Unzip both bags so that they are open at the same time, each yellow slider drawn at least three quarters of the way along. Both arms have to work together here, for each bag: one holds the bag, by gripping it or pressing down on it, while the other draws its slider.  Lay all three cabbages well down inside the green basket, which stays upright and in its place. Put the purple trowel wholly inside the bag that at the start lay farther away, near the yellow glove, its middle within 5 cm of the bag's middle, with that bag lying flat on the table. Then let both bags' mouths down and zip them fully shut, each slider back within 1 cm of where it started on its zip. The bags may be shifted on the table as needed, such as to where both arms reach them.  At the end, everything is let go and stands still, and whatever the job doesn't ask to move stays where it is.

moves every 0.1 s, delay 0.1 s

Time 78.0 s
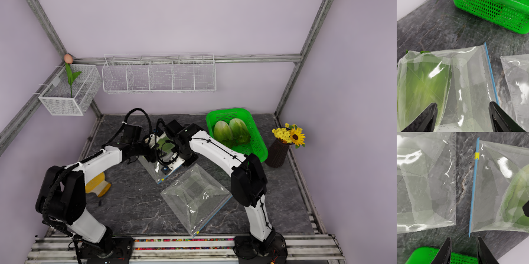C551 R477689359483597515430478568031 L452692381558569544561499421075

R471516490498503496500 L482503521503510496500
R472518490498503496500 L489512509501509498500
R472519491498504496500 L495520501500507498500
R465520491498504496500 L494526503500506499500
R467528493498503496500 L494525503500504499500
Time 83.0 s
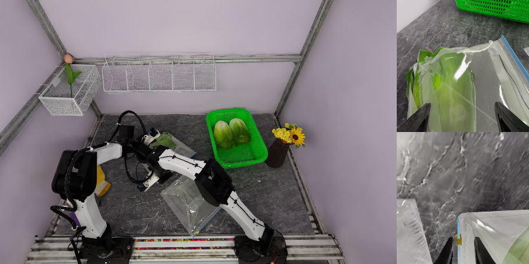C551 R452716352489599512431483570026 L446704392567561543552504415076

R502502500499501500495 L497513491493498502500
R501499500500501500495 L497513491493498502500
R500497500500500501495 L497513491493498502500
R499497500500500501495 L497513491493498502500
R500497500500500501495 L497513491493498502500
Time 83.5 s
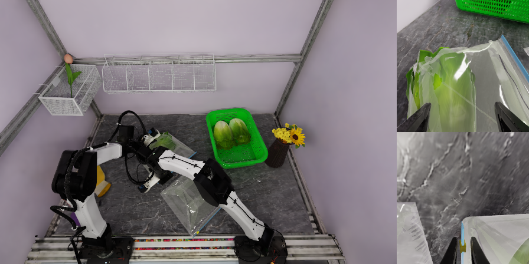C551 R453717352490599511431485571017 L446704392567561543552504415076

R499497500500500501495 L497513491493498502500
R499497500500500501495 L497513491493498502500
R499497500500500501495 L497513491493498502500
R499497500500500501495 L497513491493498502500
R499497501501500501495 L497513491493498502500
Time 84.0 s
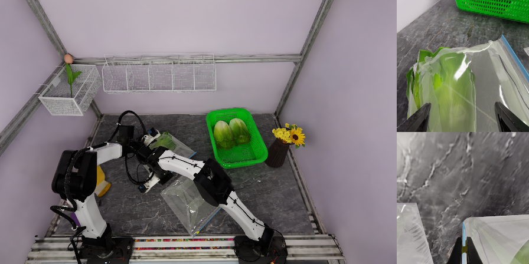C551 R453717352490599511431485571007 L446704392567561543552504415076

R498497500501500501495 L497513491493498502500
R498497500501500501495 L497513491493498502500
R499497501500500501495 L497513491493498502500
R499497502501500501508 L497513491493498502500
R499497501 L497513491493498502500
R509497511 L497513491493498502500
R520497522 L497513491493498502500
